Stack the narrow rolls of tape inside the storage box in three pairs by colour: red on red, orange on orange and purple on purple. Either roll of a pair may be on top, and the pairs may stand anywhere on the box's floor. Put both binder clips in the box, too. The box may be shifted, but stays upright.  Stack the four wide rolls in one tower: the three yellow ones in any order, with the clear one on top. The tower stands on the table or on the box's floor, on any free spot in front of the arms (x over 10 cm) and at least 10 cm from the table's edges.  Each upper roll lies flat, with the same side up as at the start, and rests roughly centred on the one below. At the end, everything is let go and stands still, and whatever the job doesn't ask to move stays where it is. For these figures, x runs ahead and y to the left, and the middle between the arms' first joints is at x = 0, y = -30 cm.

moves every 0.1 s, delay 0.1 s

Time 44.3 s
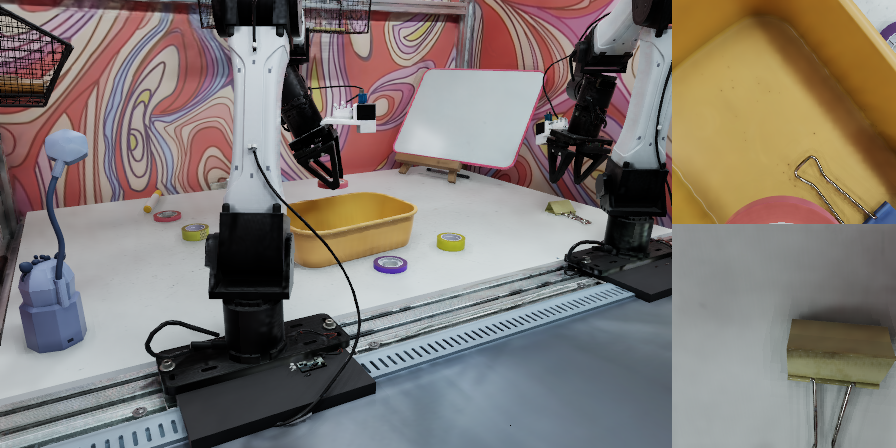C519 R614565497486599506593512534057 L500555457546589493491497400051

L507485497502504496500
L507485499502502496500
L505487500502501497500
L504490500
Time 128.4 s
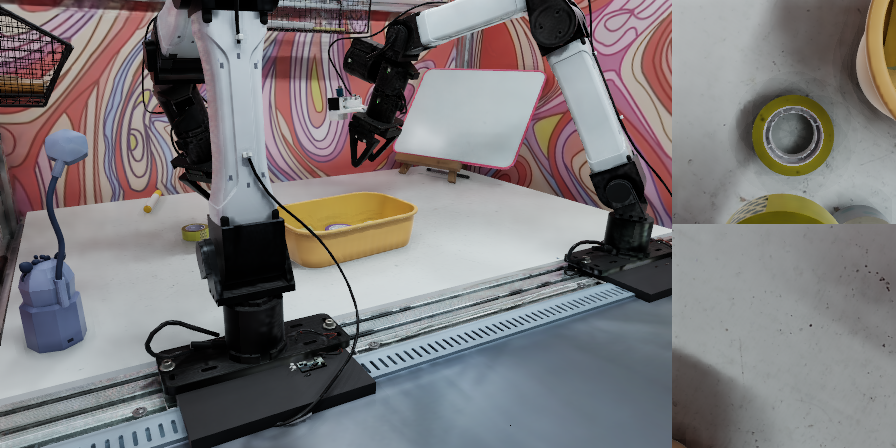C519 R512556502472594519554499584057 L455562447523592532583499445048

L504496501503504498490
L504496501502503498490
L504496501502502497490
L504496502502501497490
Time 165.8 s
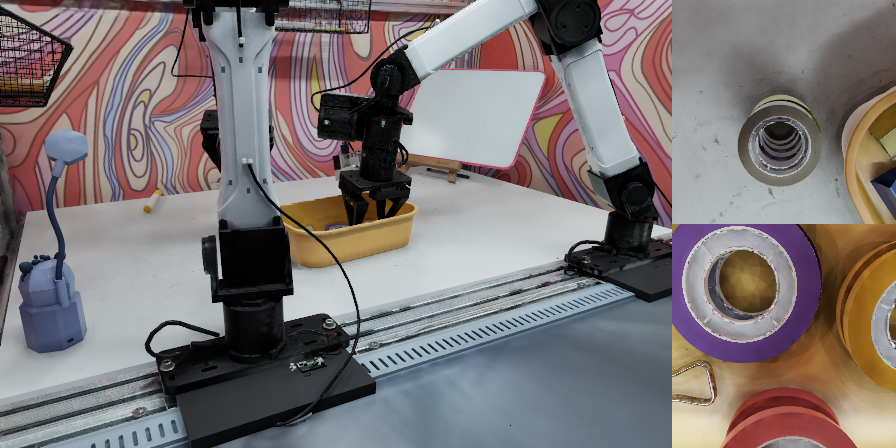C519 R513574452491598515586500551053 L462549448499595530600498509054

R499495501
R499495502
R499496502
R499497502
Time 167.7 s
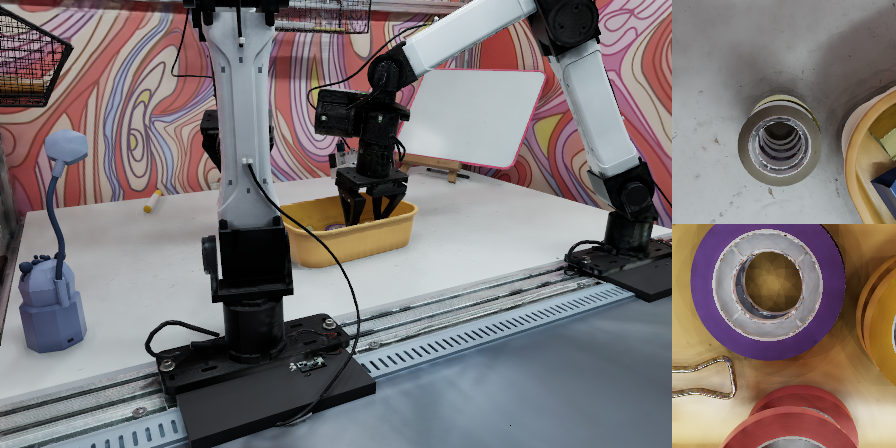C519 R511573451490599513584502554053 L462549448499596530600498509054

R505517500499500496490
R505517501499500496490
R505517501499500496490
R505517501499500496490
R505517501499500496490
R505516500499500496490
R504512500499500497490
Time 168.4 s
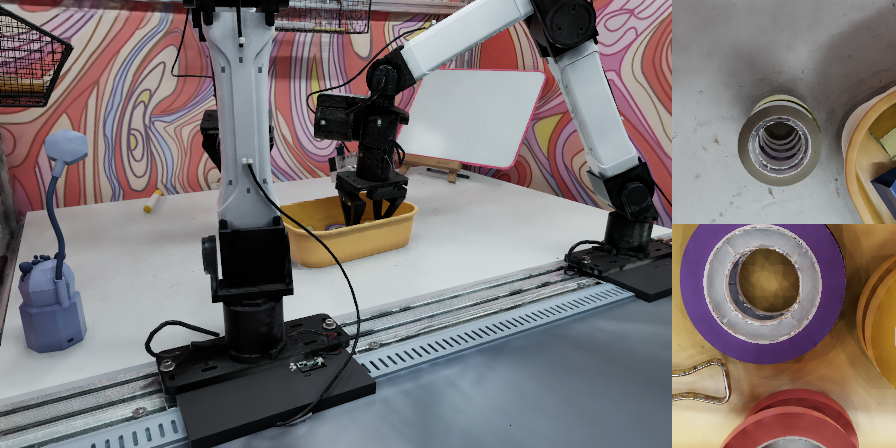C519 R512575451492599512584500554053 L462549448499596530600498509054

R501505499
hold
hold
hold
R499500500500500500514
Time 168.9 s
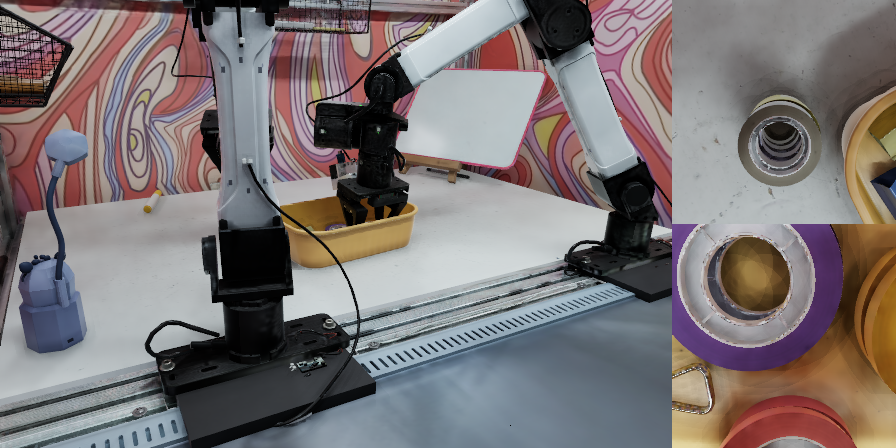C519 R513577451494599512584498554053 L462549448499596530600498509054

R500500500500500500509
R500500500500500500506
hold
hold
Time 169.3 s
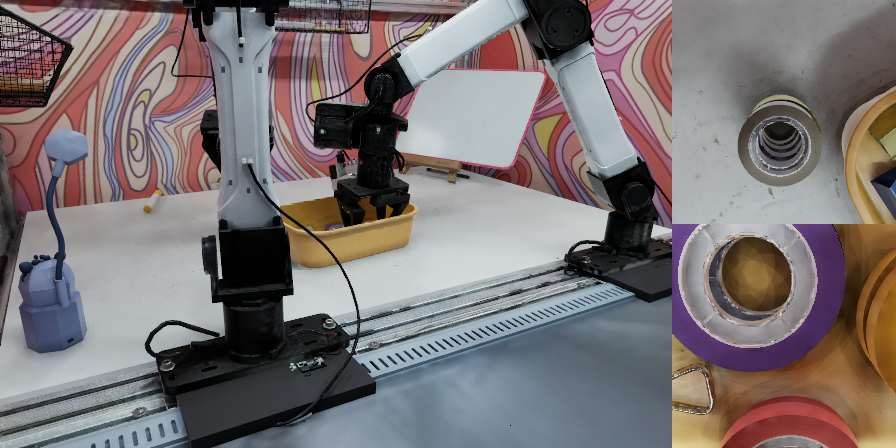C519 R513578451494599512584499554062 L462549448499596530600498509054

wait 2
R499487500
R499475501
R499456501501500501500
R500442500
R506436499505500503500
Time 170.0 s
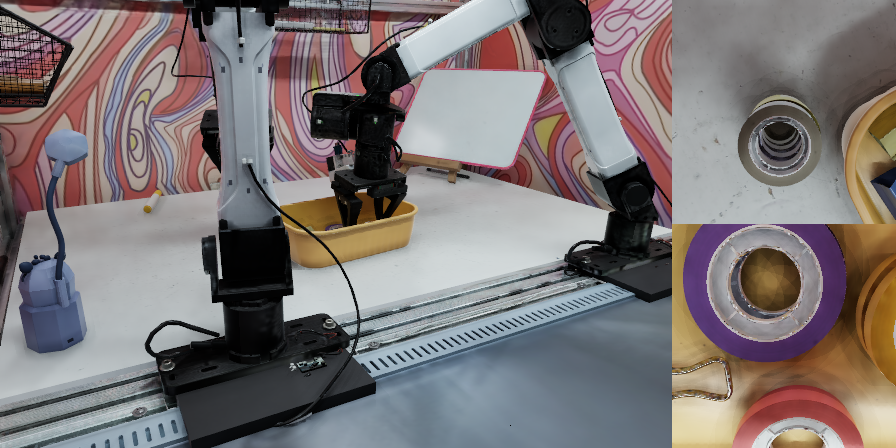C519 R511572451494599512584499554062 L462549448499596530600498509054

R511432497509500505500
R516443497510500505500
R514455495509500505500
R510471498506501504500
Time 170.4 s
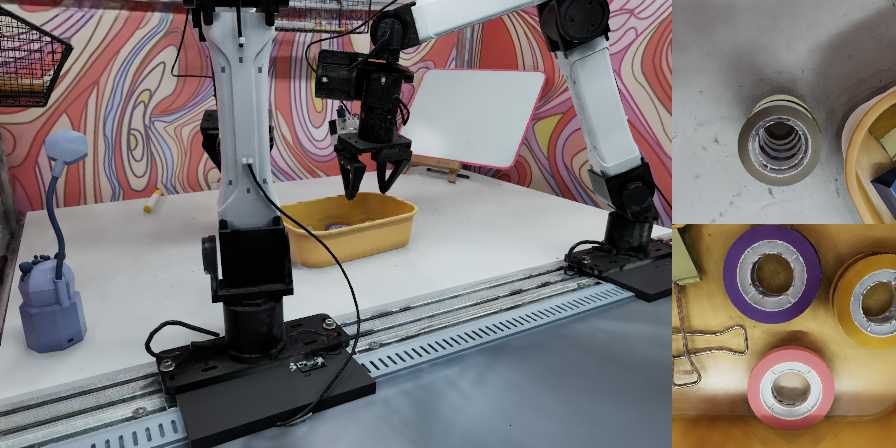C519 R512558450490598517583499555062 L462549448499596530600498509054

R507482501505502502500
R506487502504502502500
R505487501503502502500
R505487500502502502500
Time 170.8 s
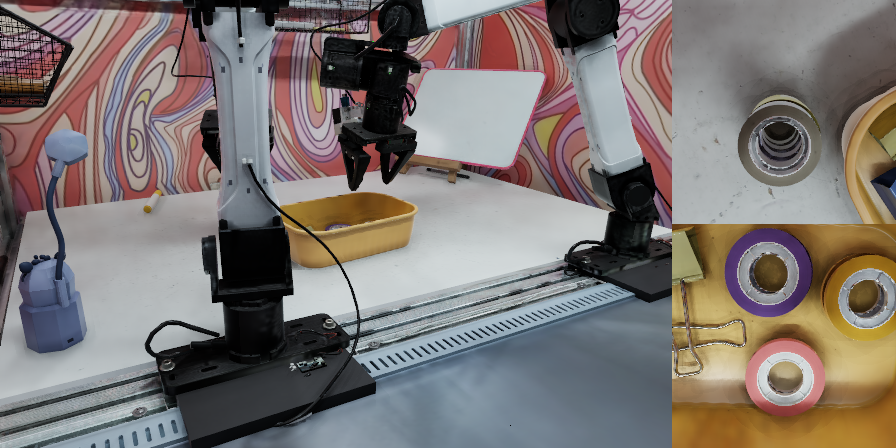C519 R513555450489597520583498555062 L462549448499596530600498509054

R505487500502502502500
R504488500502501502500
R503491500
R502496500
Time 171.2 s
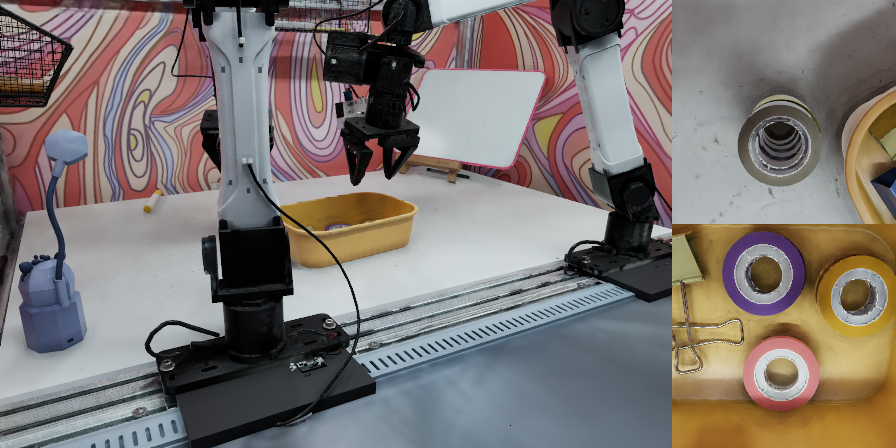C519 R514552450487597521584499554062 L462549448499596530600498509054

hold
R500503500
R500502500
R499502500
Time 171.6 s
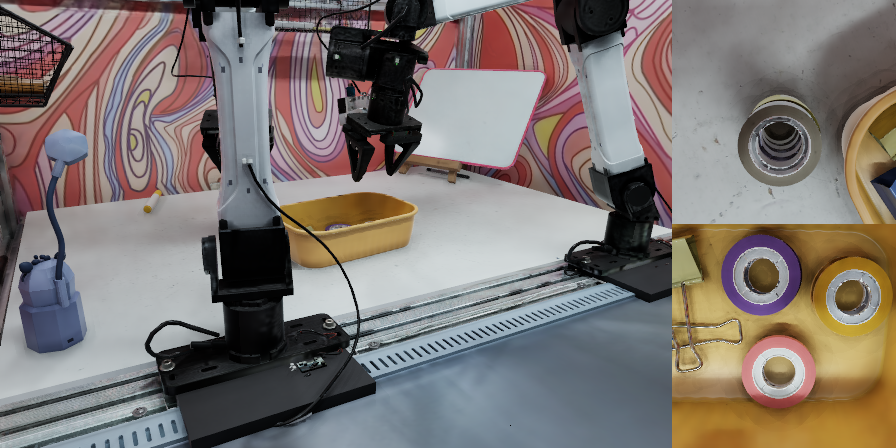C519 R514551450487597522584499554062 L462549448499596530600498509054

R499502500
R499502500
hold
hold
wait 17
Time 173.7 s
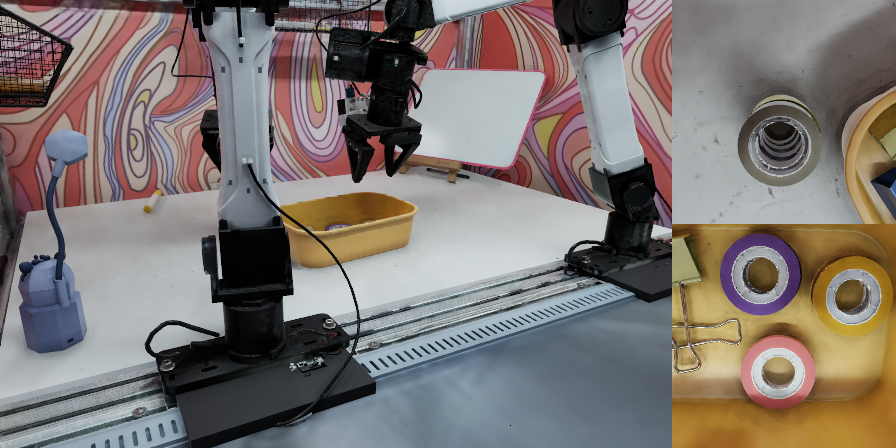C519 R514552450488597522584498554062 L462549448499596530600498509054

hold
hold
hold
hold
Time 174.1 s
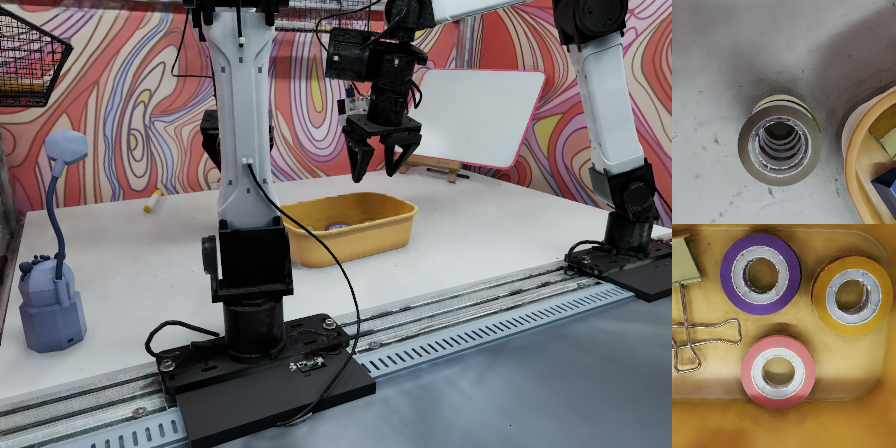C519 R514552450488597522584498554062 L462549448499596530600498509054

done
